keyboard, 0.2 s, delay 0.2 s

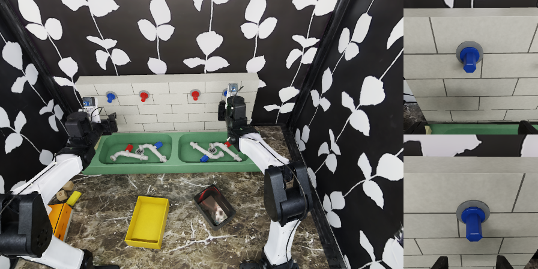R 112 589 704, -2 22 98, 100 0 2, 45. L -379 595 631, -3 23 97, 100 0 3, 81. Camera 889, 0 74 67, 100 0 0

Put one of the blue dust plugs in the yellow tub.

R> a1 f1 w11 x1 L> x1
